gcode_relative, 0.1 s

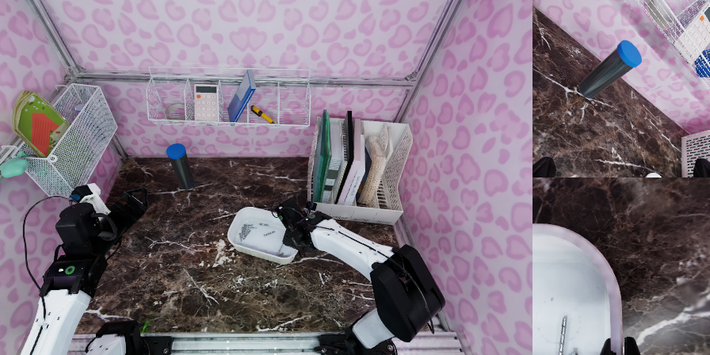R 290 -168 79, 37 -9 -93, -34 -94 -5, 6. L 305 298 282, 94 -9 -34, 17 -72 67, 92. Camera -107 -46 876, 64 -1 -77, -1 -100 1

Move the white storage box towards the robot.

T1 G91 G1 X-0.6 Y-0.2 Z-0.1 A0.0 B0.0 C0.0 S0.0
